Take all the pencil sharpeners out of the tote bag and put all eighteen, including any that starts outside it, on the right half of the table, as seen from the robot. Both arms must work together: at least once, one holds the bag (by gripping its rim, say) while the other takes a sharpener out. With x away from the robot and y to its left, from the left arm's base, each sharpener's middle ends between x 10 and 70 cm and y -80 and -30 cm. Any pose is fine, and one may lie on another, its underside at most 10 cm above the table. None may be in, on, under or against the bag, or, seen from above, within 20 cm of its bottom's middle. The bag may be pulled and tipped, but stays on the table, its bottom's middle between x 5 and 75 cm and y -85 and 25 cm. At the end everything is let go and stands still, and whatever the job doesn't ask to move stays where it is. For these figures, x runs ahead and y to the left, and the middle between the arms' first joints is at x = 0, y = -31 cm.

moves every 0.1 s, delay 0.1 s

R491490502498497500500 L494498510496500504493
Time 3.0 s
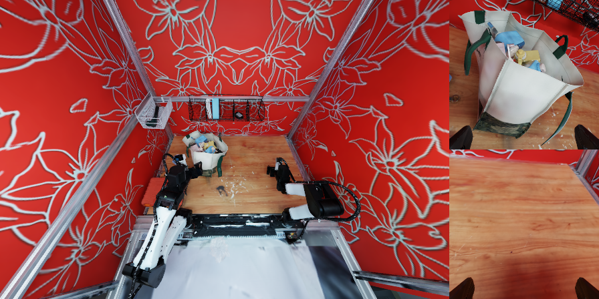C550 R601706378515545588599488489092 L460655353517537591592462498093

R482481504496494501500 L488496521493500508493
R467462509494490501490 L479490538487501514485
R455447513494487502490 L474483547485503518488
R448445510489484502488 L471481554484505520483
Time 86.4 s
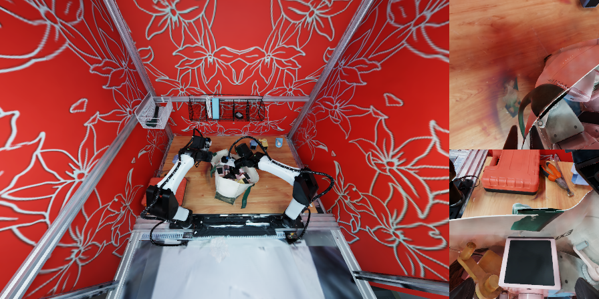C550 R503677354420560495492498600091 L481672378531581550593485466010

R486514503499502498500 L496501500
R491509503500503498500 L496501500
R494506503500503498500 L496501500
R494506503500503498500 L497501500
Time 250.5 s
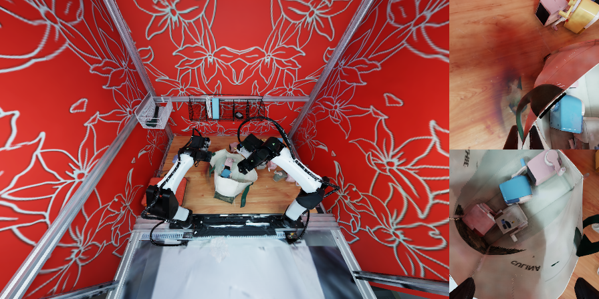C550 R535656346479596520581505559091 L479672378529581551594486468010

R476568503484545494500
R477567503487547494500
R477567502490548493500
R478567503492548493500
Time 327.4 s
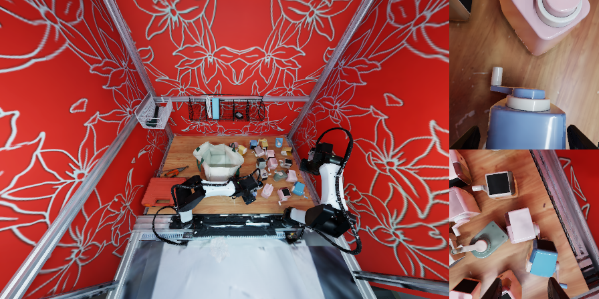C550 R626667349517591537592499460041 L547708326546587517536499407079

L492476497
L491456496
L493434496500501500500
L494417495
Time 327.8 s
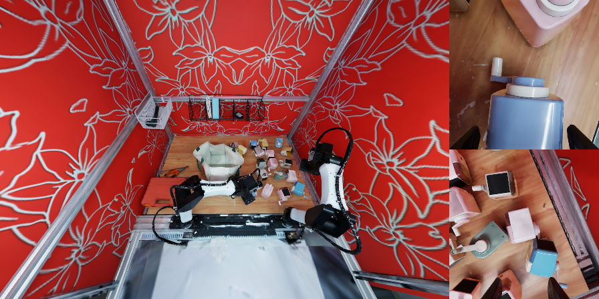C550 R626667349517591537592499460041 L546705326543589515536499407079

L491415491
L486429488499502503500
L482442487498502506500
L482466489498502506500
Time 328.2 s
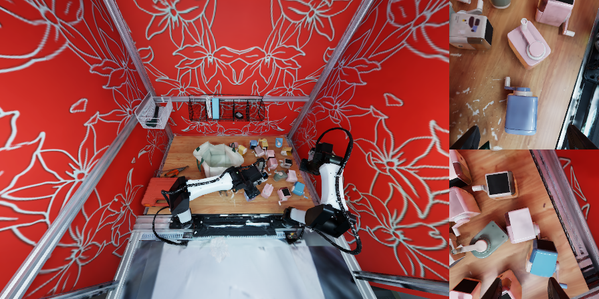C550 R626667349517591537592499460041 L548679326548586516535498406079

L483484491499501506500
L485497492499501506500
L490496494500501503500
L493494496
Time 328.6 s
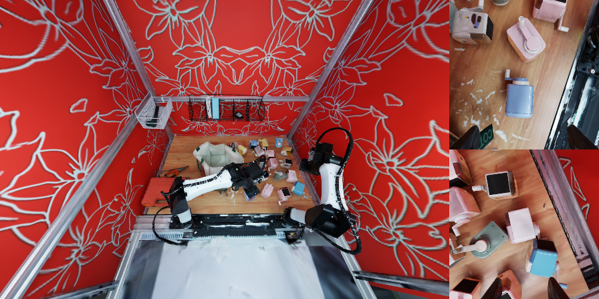C550 R626667349517591537592499460041 L545674324544589514535498406079

L495492497
L496492498
L497492499
L499493500
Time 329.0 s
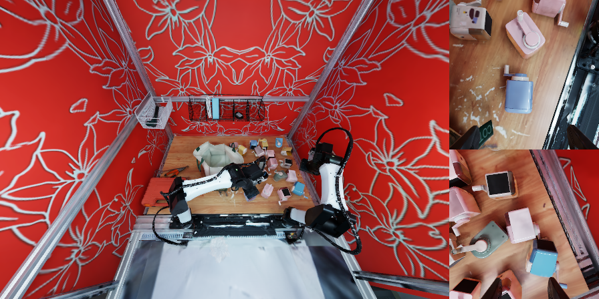C550 R626667349517591537592499460041 L544674323543589514534498406079

L500495500
L501497501
L501498501
L501499501
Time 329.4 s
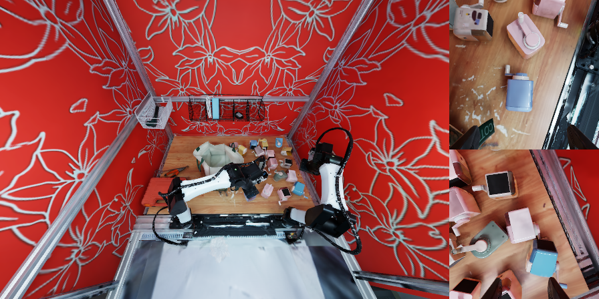C550 R626667349517591537592499460041 L543673323543589515535499406079

L501499500
hold
hold
hold
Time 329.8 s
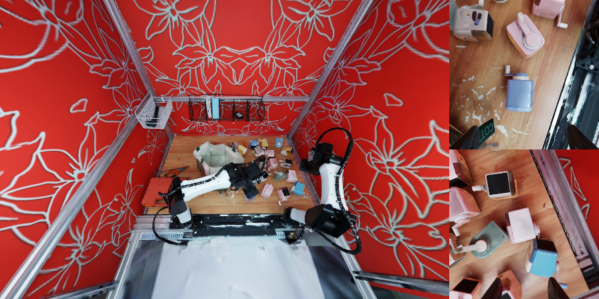C550 R626667349517591537592499460041 L543673323543589515534499406079

hold
hold
hold
hold
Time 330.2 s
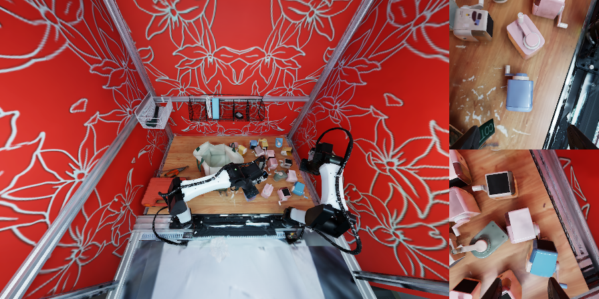C550 R626667349517591537592499460041 L543673323543589515534499406079

hold
hold
hold
hold
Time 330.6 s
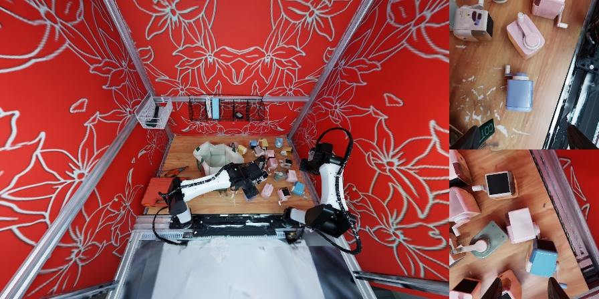C550 R626667349517591537592499460041 L544673323543589515534499406079

done
